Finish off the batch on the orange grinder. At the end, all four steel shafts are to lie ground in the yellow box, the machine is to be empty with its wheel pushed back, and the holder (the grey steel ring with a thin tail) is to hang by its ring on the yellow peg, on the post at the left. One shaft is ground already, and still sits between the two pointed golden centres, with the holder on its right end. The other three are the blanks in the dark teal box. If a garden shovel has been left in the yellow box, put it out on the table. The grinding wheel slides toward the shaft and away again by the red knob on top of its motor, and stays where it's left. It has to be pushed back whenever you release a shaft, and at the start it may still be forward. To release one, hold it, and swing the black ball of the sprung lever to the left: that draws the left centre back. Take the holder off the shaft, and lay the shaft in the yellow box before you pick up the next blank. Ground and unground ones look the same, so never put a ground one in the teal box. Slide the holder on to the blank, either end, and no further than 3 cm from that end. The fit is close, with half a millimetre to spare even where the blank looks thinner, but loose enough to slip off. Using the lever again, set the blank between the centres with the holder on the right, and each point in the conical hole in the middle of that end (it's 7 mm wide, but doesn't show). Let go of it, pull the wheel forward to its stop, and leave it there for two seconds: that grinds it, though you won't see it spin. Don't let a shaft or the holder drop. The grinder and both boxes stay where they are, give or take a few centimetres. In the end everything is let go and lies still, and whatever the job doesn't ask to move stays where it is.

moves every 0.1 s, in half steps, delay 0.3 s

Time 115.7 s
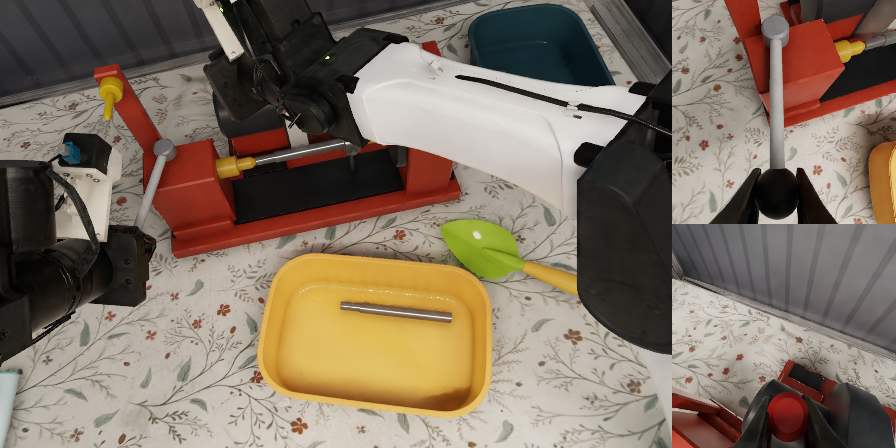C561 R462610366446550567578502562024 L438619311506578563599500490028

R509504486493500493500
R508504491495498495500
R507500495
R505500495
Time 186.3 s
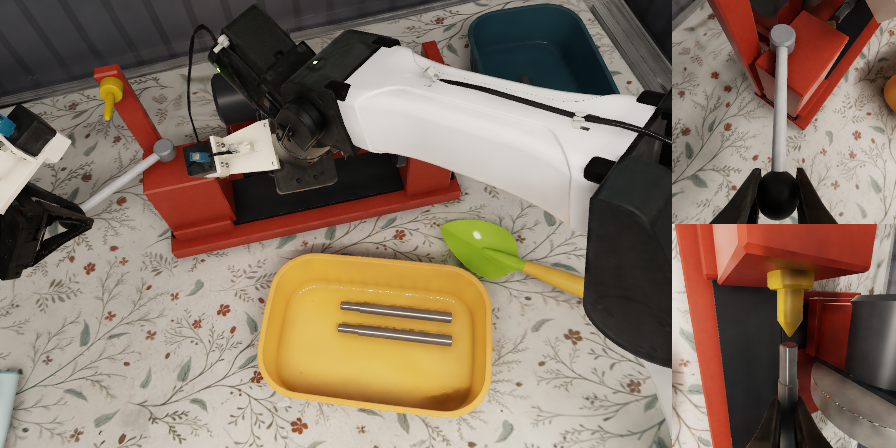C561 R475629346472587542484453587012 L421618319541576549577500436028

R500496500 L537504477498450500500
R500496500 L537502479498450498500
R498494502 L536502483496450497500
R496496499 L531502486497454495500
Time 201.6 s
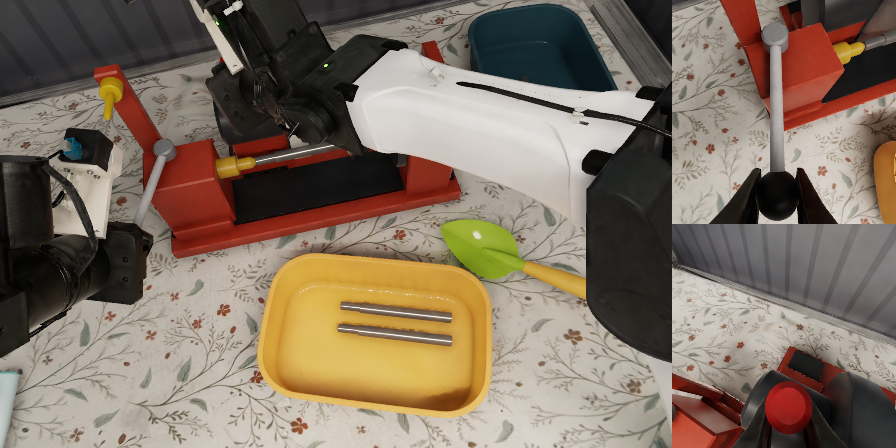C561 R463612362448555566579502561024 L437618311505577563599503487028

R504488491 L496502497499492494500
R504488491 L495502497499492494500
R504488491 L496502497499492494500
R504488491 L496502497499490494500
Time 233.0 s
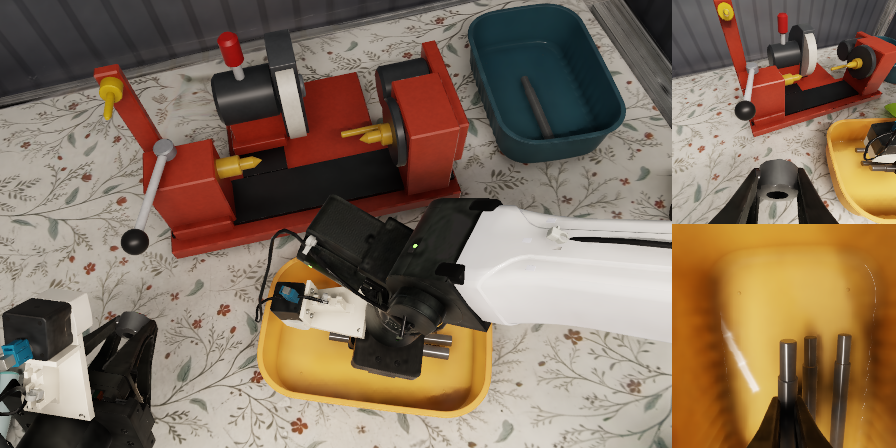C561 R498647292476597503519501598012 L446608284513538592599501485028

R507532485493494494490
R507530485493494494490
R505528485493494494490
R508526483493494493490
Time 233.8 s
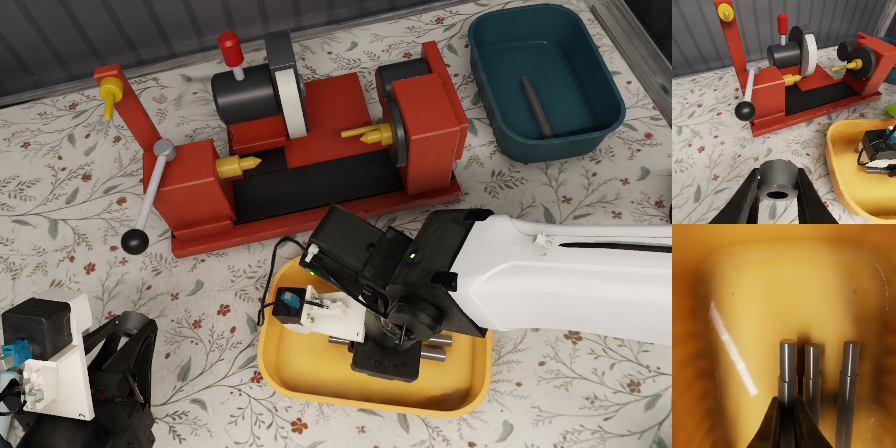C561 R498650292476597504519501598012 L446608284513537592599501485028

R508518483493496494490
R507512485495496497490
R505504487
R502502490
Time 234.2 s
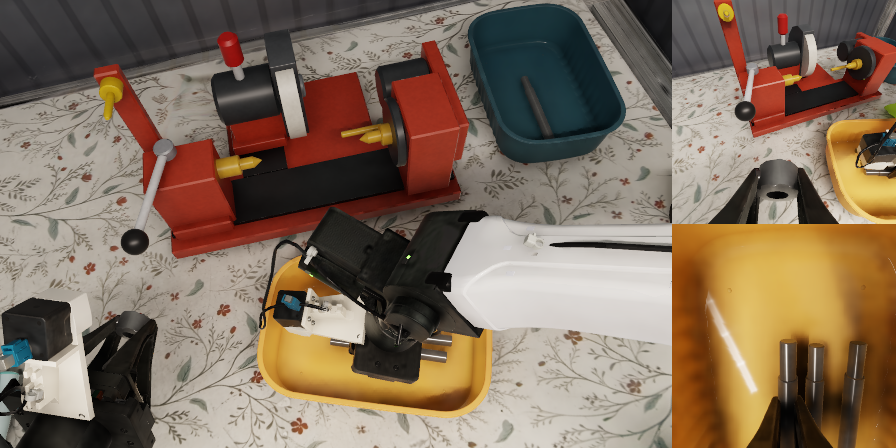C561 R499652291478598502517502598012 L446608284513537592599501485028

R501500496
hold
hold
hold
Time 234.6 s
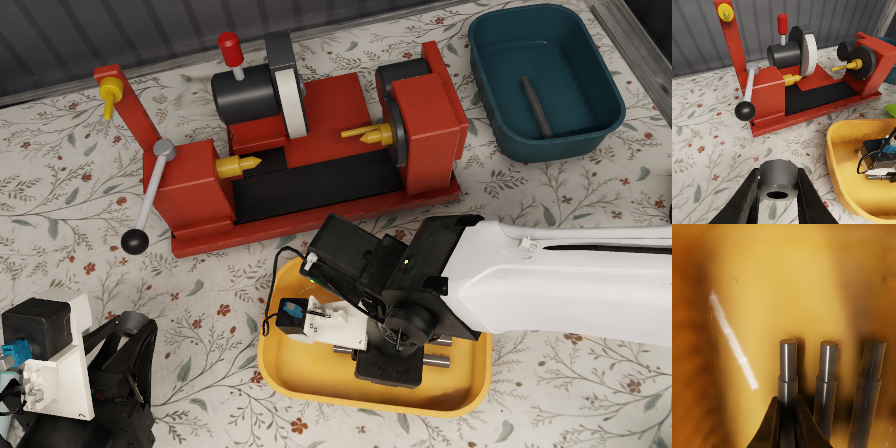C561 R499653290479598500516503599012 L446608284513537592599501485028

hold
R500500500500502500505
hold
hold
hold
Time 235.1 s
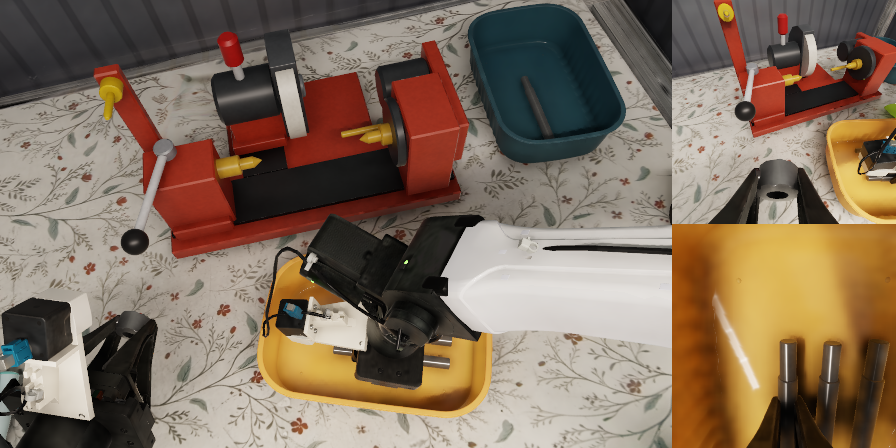C561 R499653290479598500516504599012 L446608284513537592599501485028

hold
R500498500500500500514
R500498500500500500508
R500492500500500500506
R500484500
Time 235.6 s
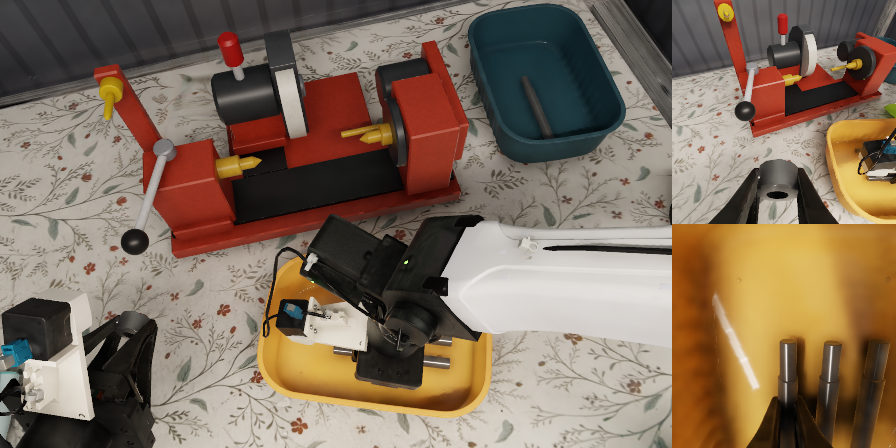C561 R499653290479598500516504599016 L446608284513537592599501485028

R500460502500504500500
R497434504502506500500
R493396507504518503500
R494370509503526505500
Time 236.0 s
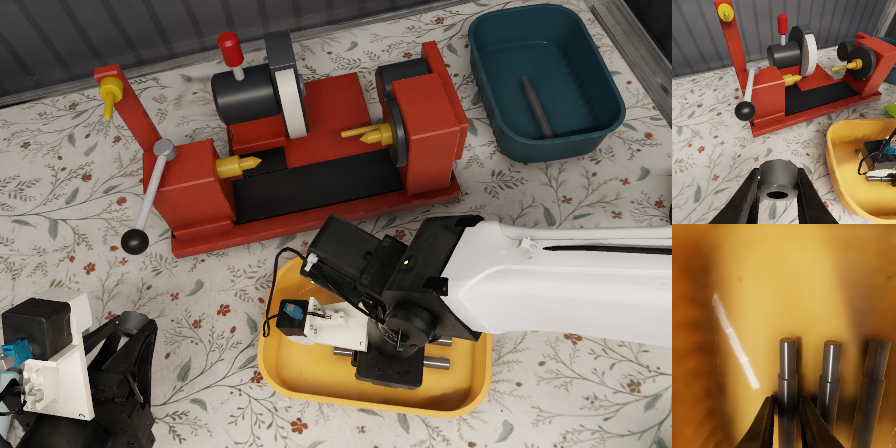C561 R500653289480598499516504599022 L446608284513537592599501485028

R516378524504536503500
R541398537503542496500
R567440552502542492500
R580466567502542492500
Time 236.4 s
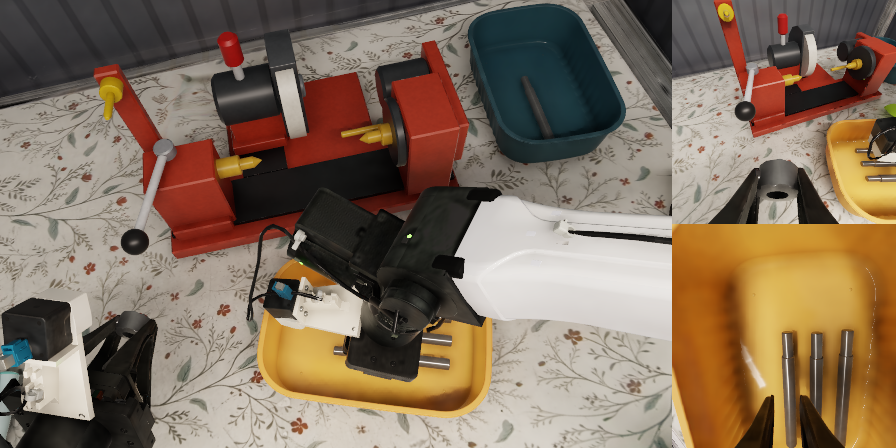C561 R498635291476597502526505596022 L446608284513537592599501485028

R579480573503538495500
R575482572505534497500
R572486570505530497500
R574488568505528497500
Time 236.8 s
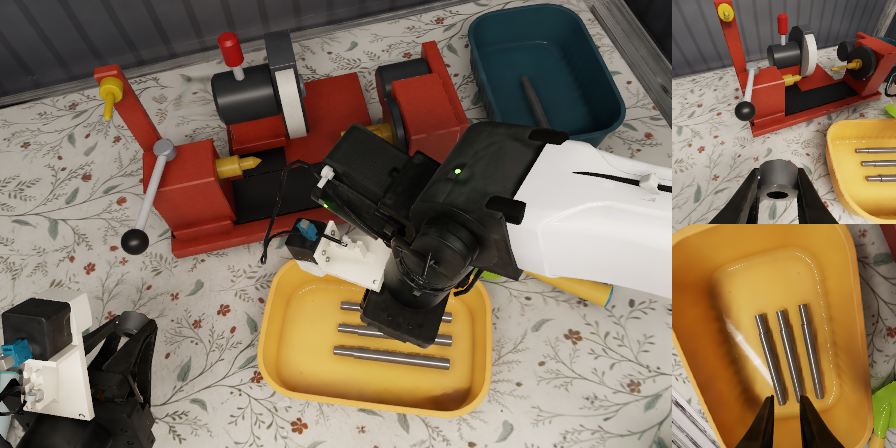C561 R509630300479598505545505589022 L446608284513537592599501485028

R554490548505518497500
R552488547505518497500
R557488552507518497500
R566486567507522497500
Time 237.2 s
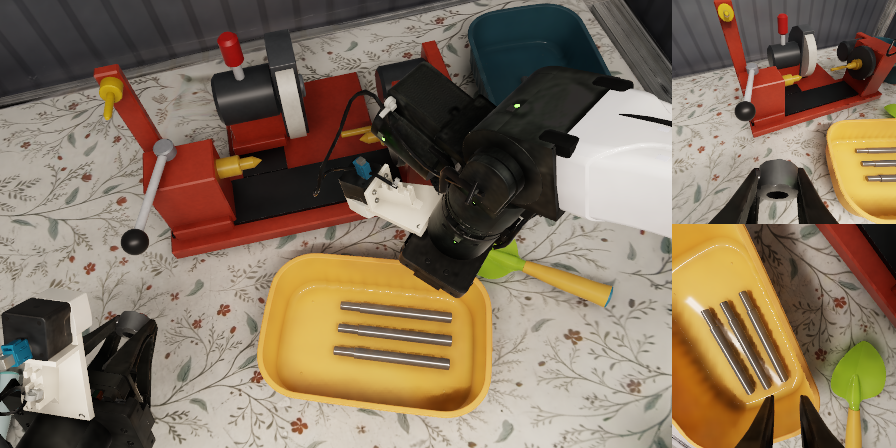C561 R518630309481598507558505581022 L446608284513537592599501485028

R552486555506516499500
R548484555506516499500
R549484561506516499500
R559484573506522499500
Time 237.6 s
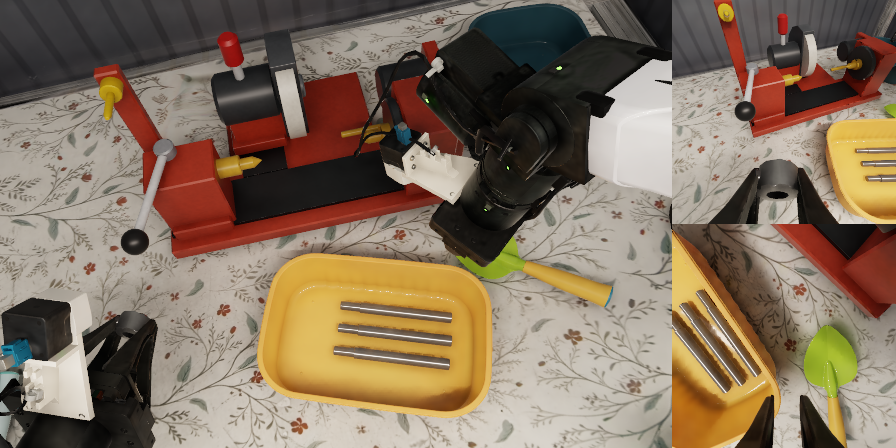C561 R527630316483598509567505574022 L446608284513537592599501485028

R547490559505516497500
R546494556503516496500
R551494559503516496500
R561492572503522496500
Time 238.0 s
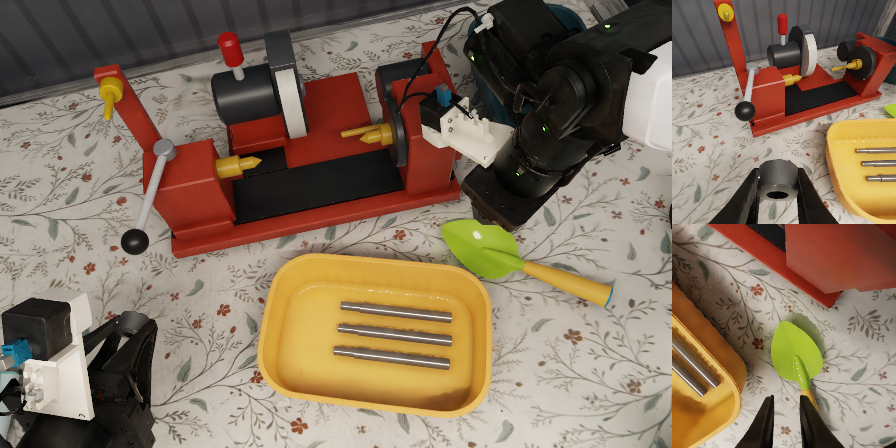C561 R535628324484598513575504566022 L446608284513537592599501485028

R550494557505516497500
R546494556503516496500
R548496563503518496500
R555496581503522496500
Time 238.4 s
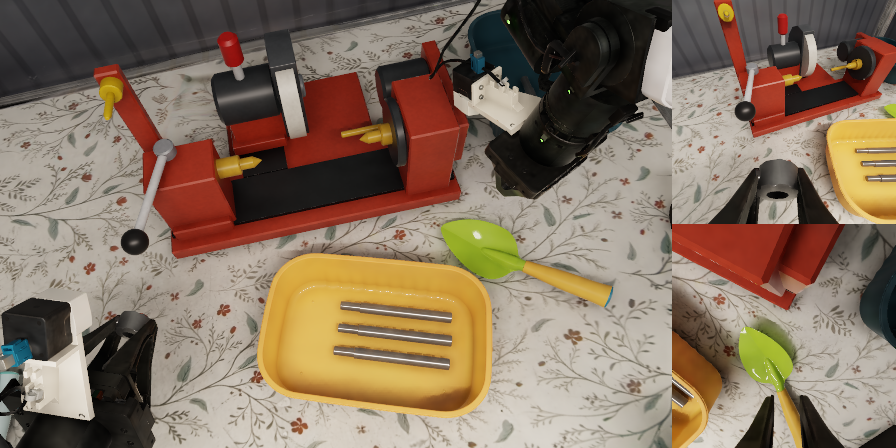C561 R543628333486598514582504557022 L446608284513537592599501485028

R562500588503526496500
R558500585503526496500
R554502585503528496500
R541500559501522496500
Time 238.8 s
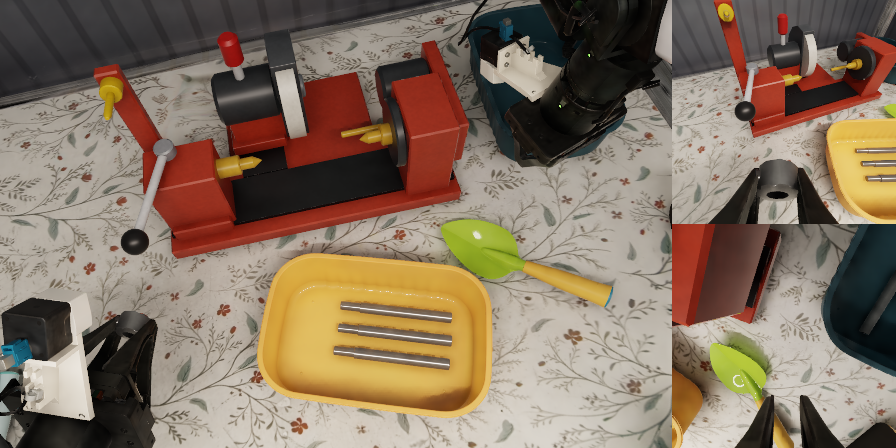C561 R550628344487598516588504548022 L446608284513537592599501485028

R543502562501524496500
R546502566501526494500
R553504578501530494500
R547506561501524494500
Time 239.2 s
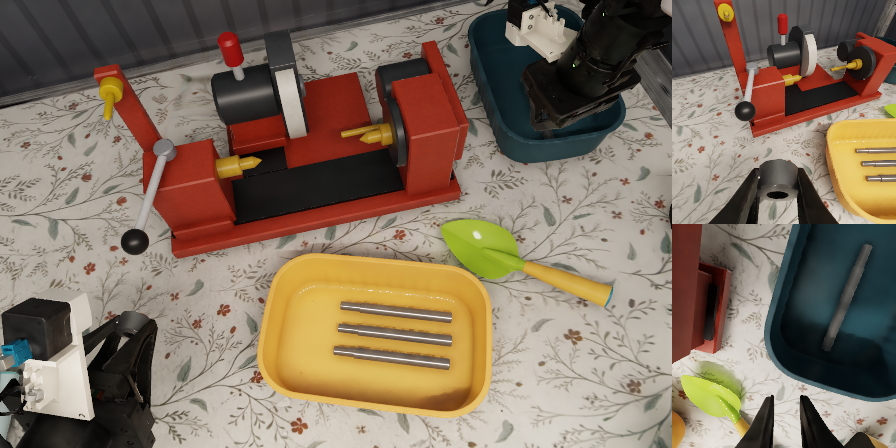C561 R555628354488598518592504539022 L446608284513537592599501485028

R541512551499522494506
R534512546499522496506
R530514551499522496500
R532516545499520496500
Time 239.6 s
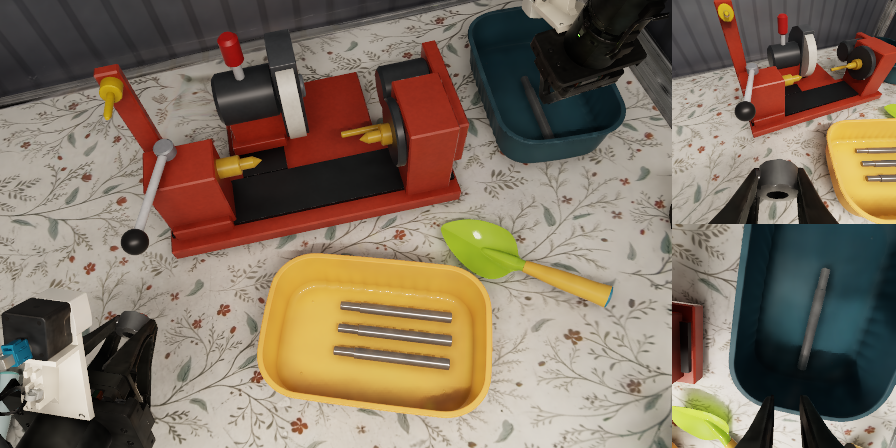C561 R559629362491598519595503530024 L446608284513537592599501485028

R529514537499518496500
R527510528499516494500
R523508525499514494505
R522510523499512494505
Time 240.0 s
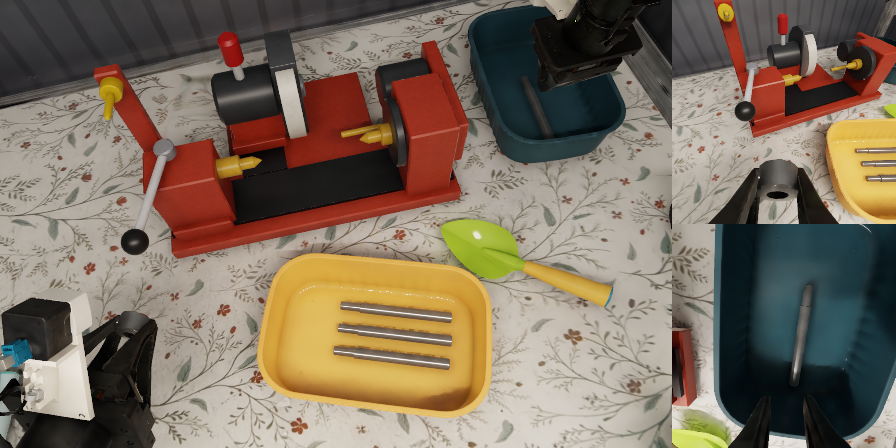C561 R561631369492598520597504523027 L446608284513537592599501485028

R522512523499512494500
R520516520499512494500
R520516522501512494500
R519512518501510496500
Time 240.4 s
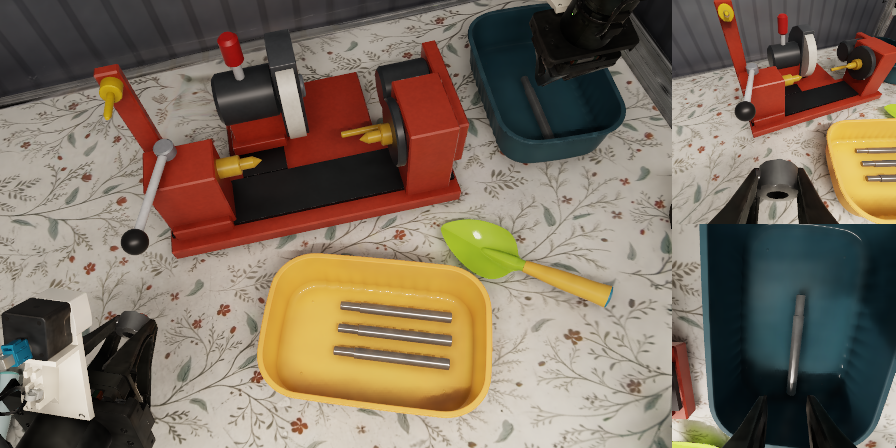C561 R561632371493598520598504519032 L446608284513537592599501485028

R519506516501508496500
R519502516503508495500
R520502514503506495500
R518504512501506494500
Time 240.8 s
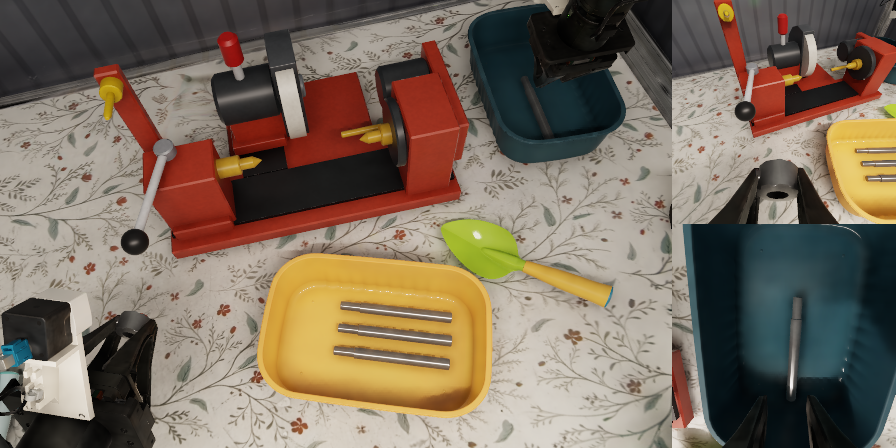C561 R561634372493598519599504517032 L446608284513537592599501485028

R518504512501506494500
R516504509501506496500
R513504505
R510502502
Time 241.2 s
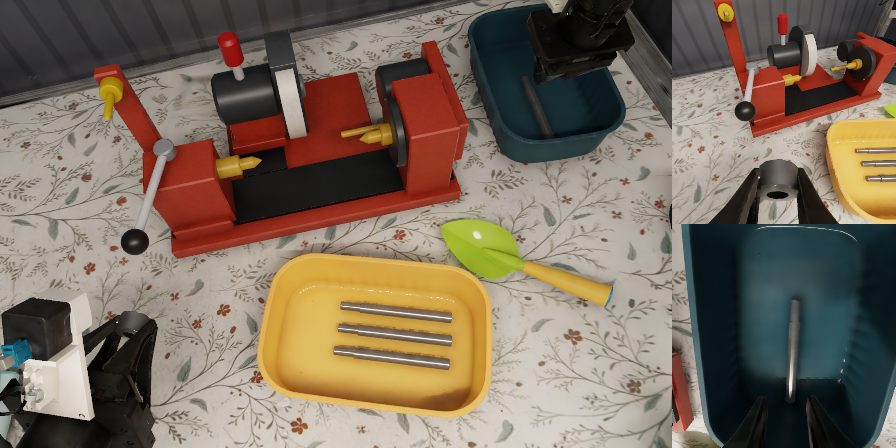C561 R562634374495598520599502515032 L446608284513537592599501485028

hold
hold
hold
hold
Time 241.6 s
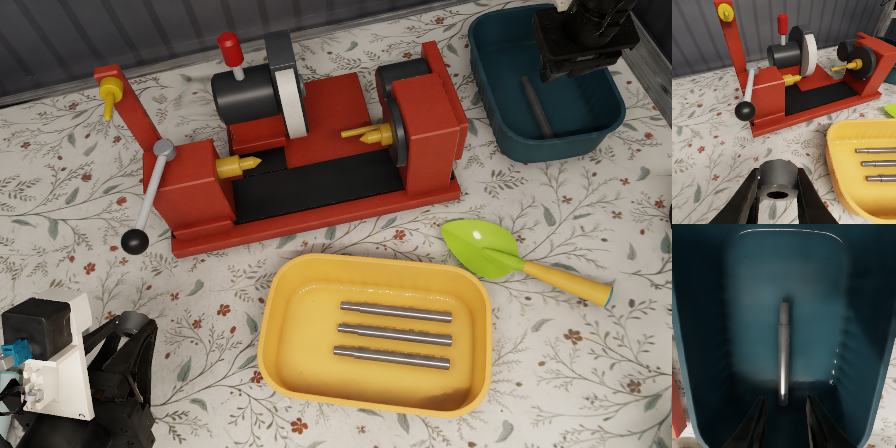C561 R564634374496598520599501513032 L446608284513537592599501485028

R497510505
R496520511
R491542523
R490556531
R490544529
R491540525
R489530522506500501500
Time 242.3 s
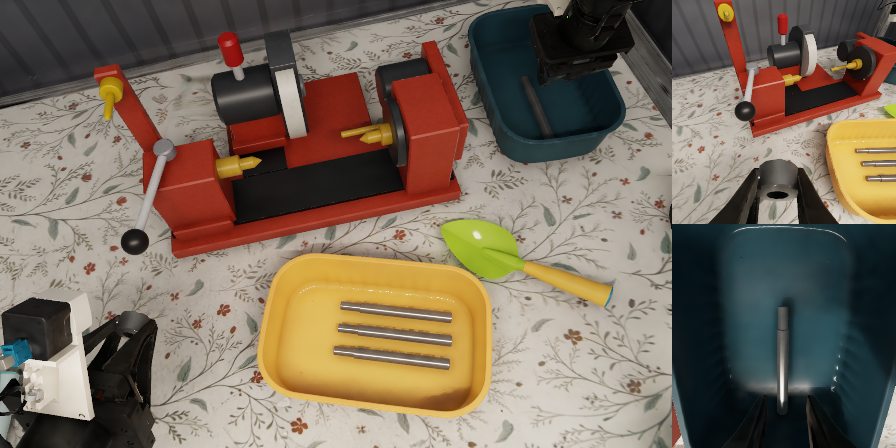C561 R564641376496598518599501513032 L446608284513537592599501485028

R490524520508500502500
R491530513
R495534505
R494536499
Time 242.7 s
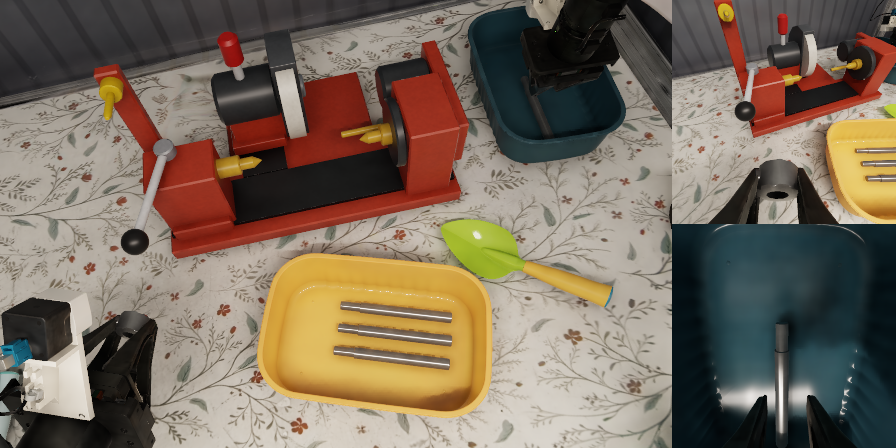C561 R563646379496598520599501512032 L446608284513537592599501485028

R494532499
R494528499
R495528497
R495530495
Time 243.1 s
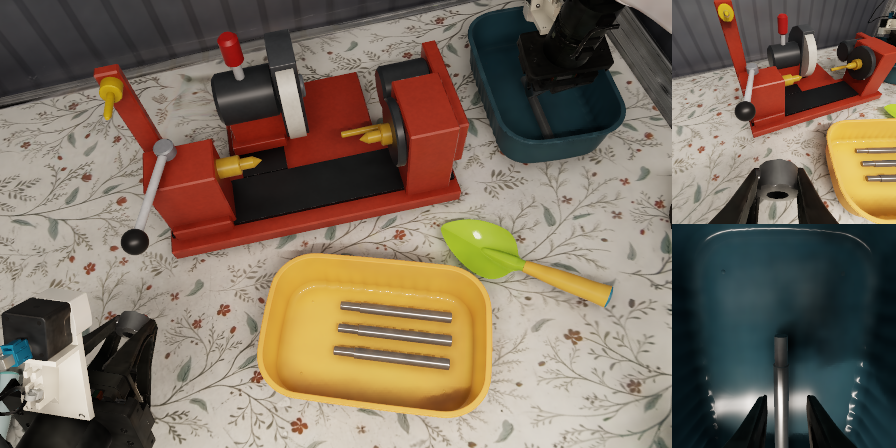C561 R563649380496598521599501512032 L446608284513537592599501485028

R495530495
R495526495
R495520495
R493516493
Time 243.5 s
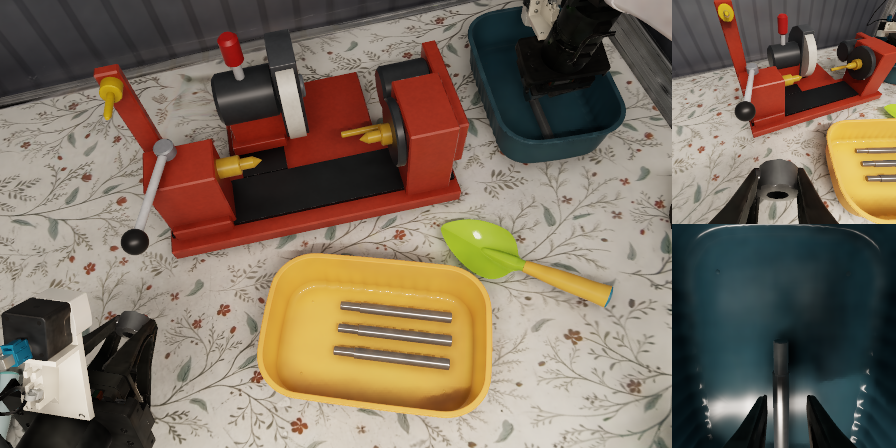C561 R563651380496598521599501512032 L446608284513537592599501485028

R493514493
R493514493
R495514493
R497510493
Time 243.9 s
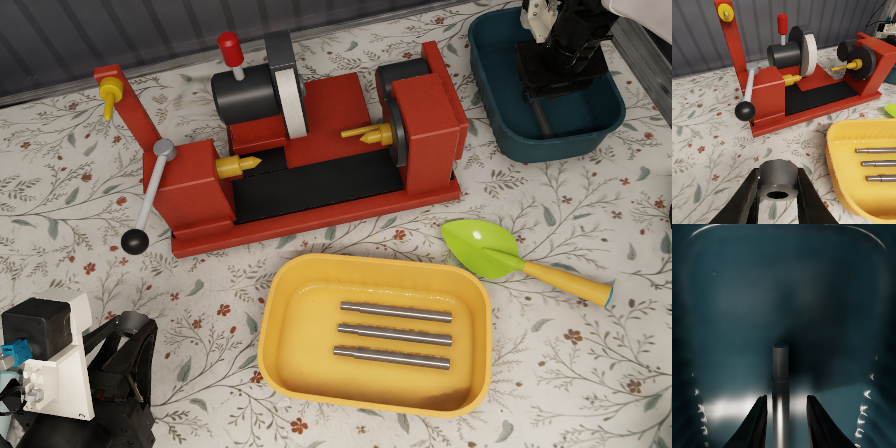C561 R563652380496598521599501512032 L446608284513537592599501485028

R497508495
R496502497
hold
hold
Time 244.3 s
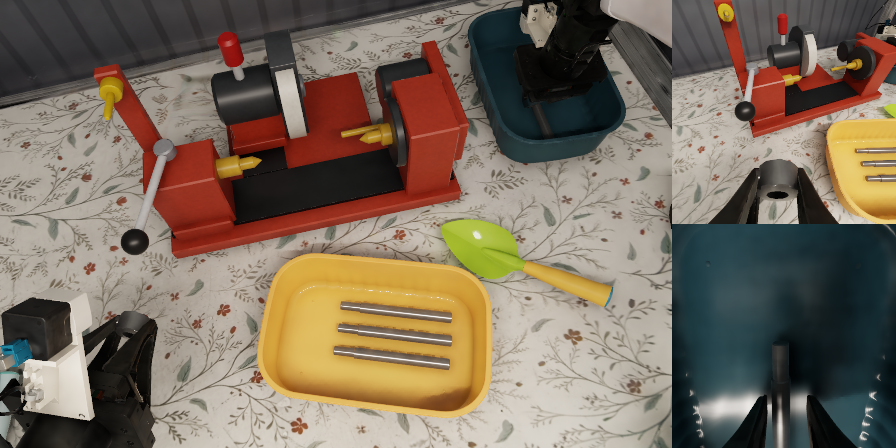C561 R563653380496598520599501512032 L446608284513537592599501485028

R498498500500500500468
R498500500500500500468
R498500500500500500489
R498498500500500500489
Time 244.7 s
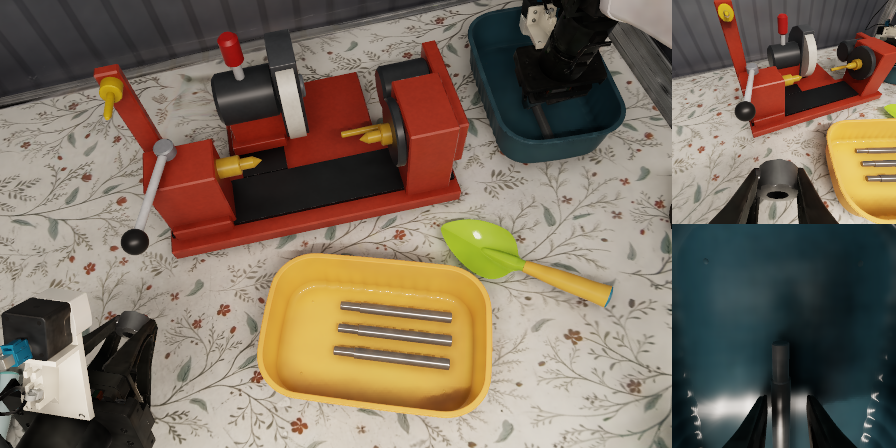C561 R563654380496598520599501512012 L446608284513537592599501485028

R498498500500498500489
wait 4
R500488500
R500478498
R501450496
R501420494
R502394492
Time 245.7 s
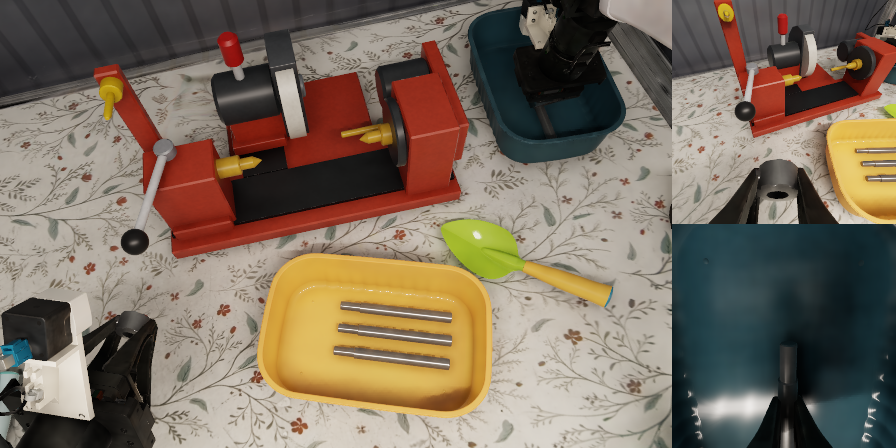C561 R563654379496598520599501512012 L446608284513537592599501485028

R504376489
R505386487506500499490
R504372482508500502490
R505364476510500502490
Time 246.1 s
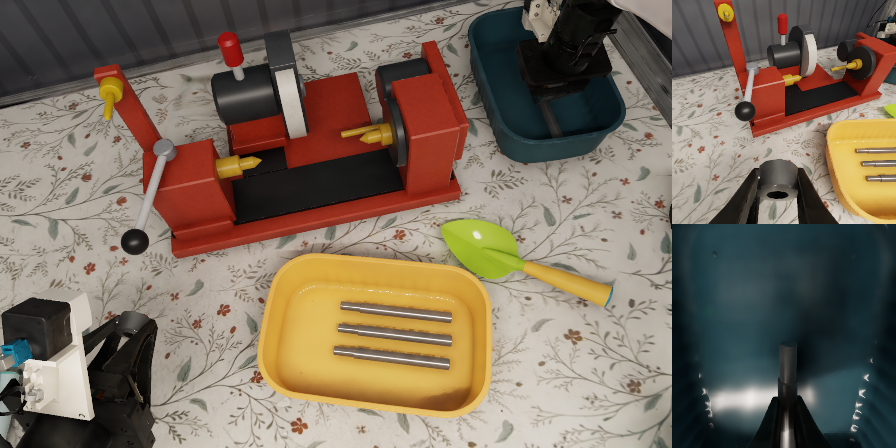C561 R563648378497599516599501512012 L446608284513537592599501485028

R504376478510500502490
R502380462511504504490
R497386446511508508490
R496406450509508508490
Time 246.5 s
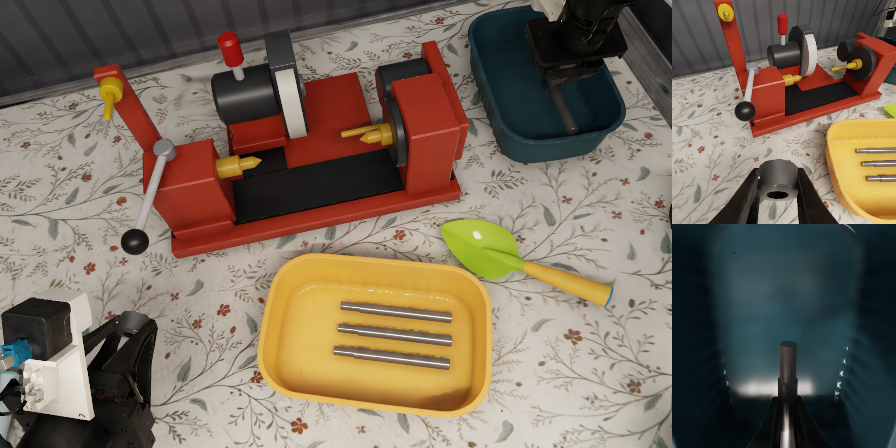C561 R564636375497599516599501512012 L446608284513537592599501485028

R488420440507512514490
R481436433507514518490
R479448430504514519490
R475440432510516522490
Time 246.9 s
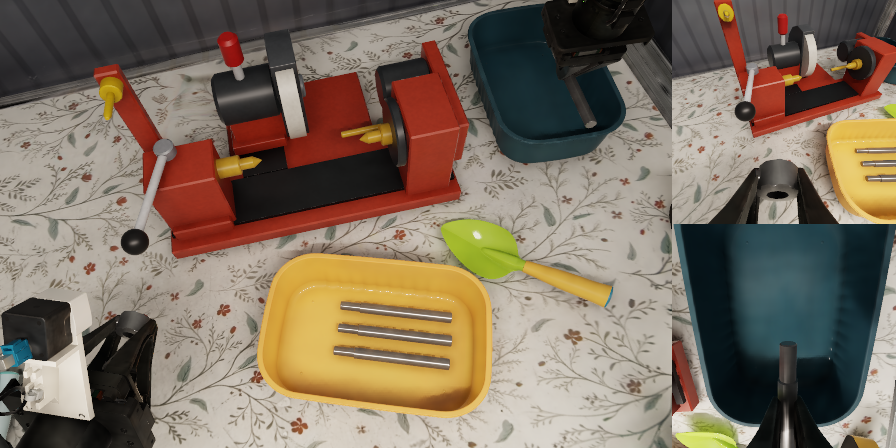C561 R564626368496598517600503509012 L446608284513537592599501485028

R472434437515518526490
R473438441514518523490
R472438439514518523490
R470440439515520526490
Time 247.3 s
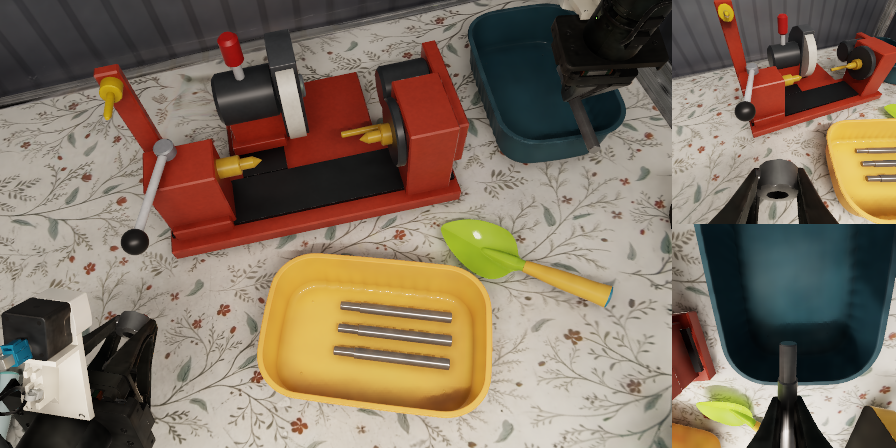C561 R562625354490599514600510502012 L446608284513537592599501485028

R472450439512518523490
R470446437513518525490
R468446438513520525490 L502500500
R469452443512518523490 L502500500500502500490
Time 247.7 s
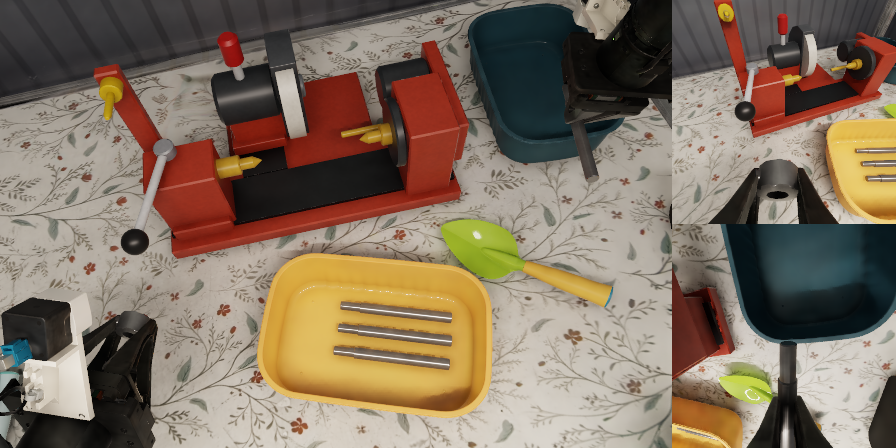C561 R558620341483597517598519493012 L446608284513537592599501485028

R451456449513518525490 L520500504498508500490
R435460458513520525490 L535500507496516501490
R433468466511518525490 L541500508496518501490
R425468479511518525490 L555492509496524501490
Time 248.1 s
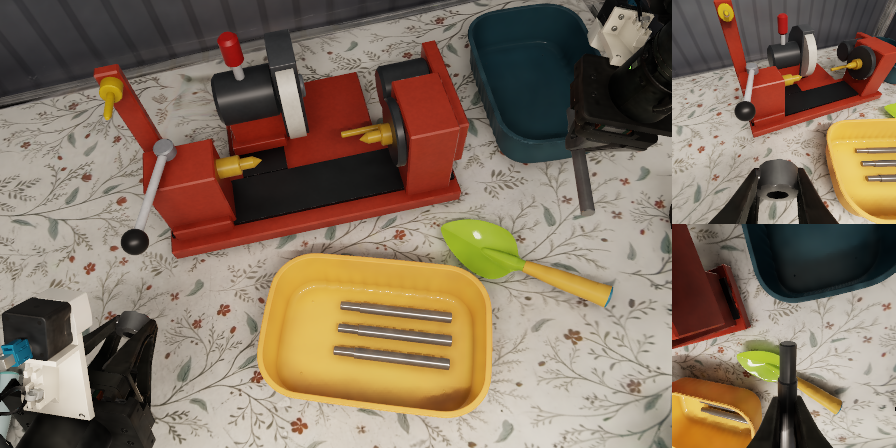C561 R555616332478595520596525487012 L447608285513538592599501485028

R420472490513520525490 L563484511498528500490
R410474492513522525490 L573482515498532502490
R433474499514520521490 L557484512500526500490
R434470503514522521490 L551486508500526500490
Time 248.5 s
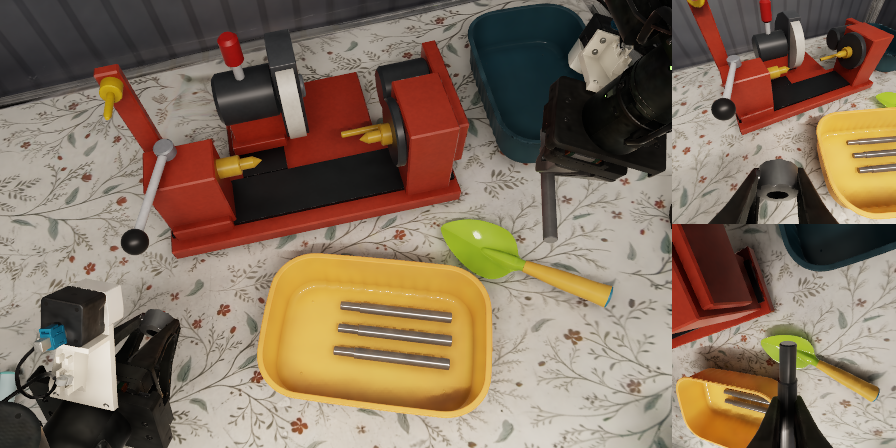C561 R543616325472593522593533482012 L453611286521543588597501476028

R432468504516524522490 L548488506498528500490
R418468500518524522490 L556480507498532500490
R434468501516518520490 L545482507500526500490
R438466506518522520490 L534486503500522500490
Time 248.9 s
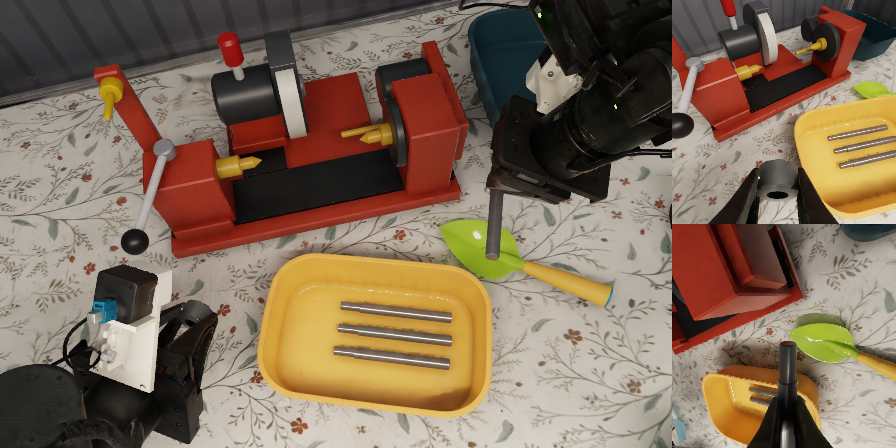C561 R529617321466591525589539476012 L462612288532548582593501463028

R433466509518524522490 L524488501500518500490
R419466506520524522490 L524488503500516500490
R433466507516520522490 L520490502500514500490
R434468513516524522490 L512492500500510500490
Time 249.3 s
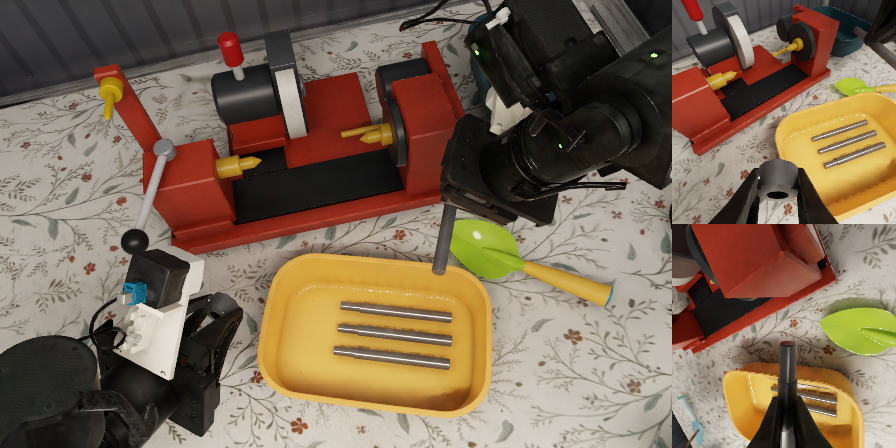C561 R519618318464589528586544473012 L466611289539550578589501455028

R430474512516526522490 L506492499502506500490
R421478508516526522490 L504492501
R413476505517526526490 L502492500
R422472513517528526490 L502492500
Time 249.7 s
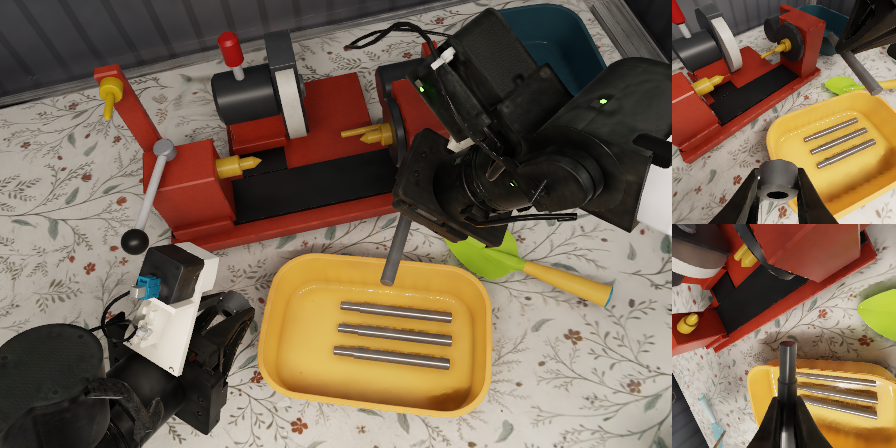C561 R508617315460585534581550469012 L468611289542550575587500451028

R435468517517528526490 L502492500
R443466521518526524490 L502494500
R450462523518524524490 L500496500
R457462522518522522490
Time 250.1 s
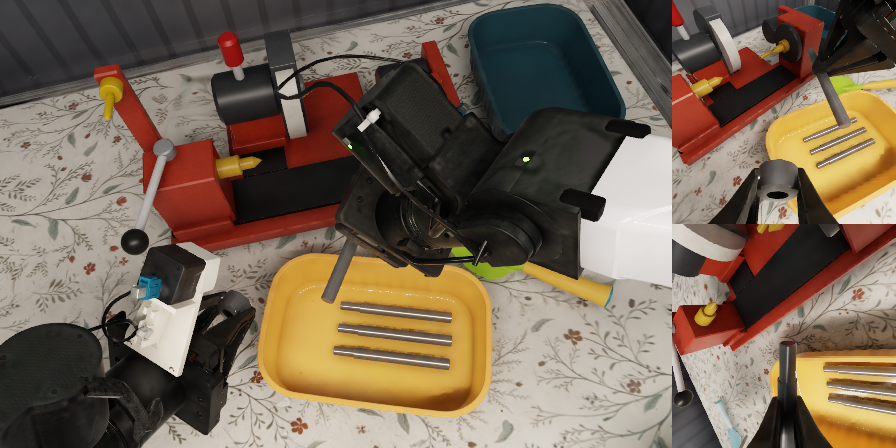C561 R495618311457581539575556466012 L468610289543550575587501450028

R461460521516520522490
R467460522514518519490
R473460523515514517490
R473460523515514517490
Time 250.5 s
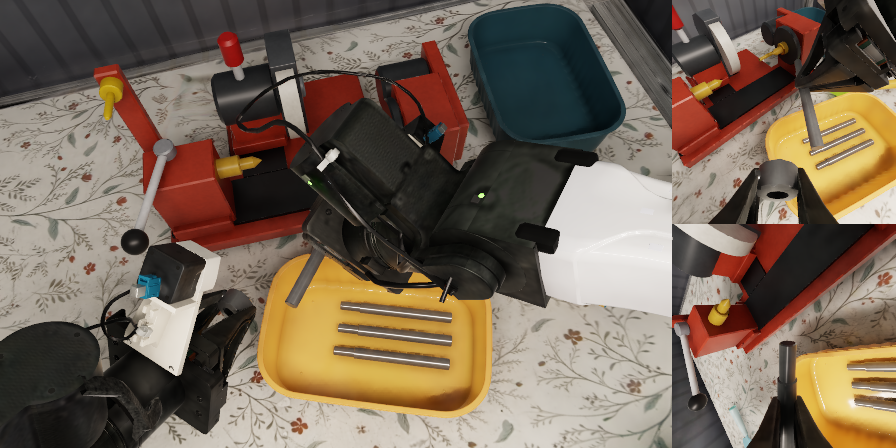C561 R489618311456578545570561463012 L469610289543549575586501450028

R471456521515512517490
R469456520515512517490
R471456521513512517490
R477454524513510517490
